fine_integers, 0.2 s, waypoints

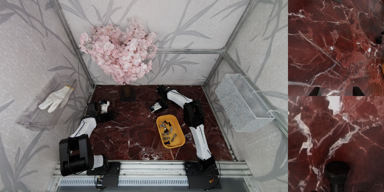R 432 -73 32, 3 20 -98, 85 51 13, 43. L 325 267 124, 54 -54 -65, -10 -80 59, 33. Camera -115 61 880, 63 -1 -77, 0 -100 1
43182,-7271,3231,-14945,-26620,-2943,4326,32452,26700,12375,23930,1175,7530,3346

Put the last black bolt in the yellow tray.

43069,-7097,1879,-15028,-26556,-2840,4426,32441,26690,12359,23930,1175,7530,3450
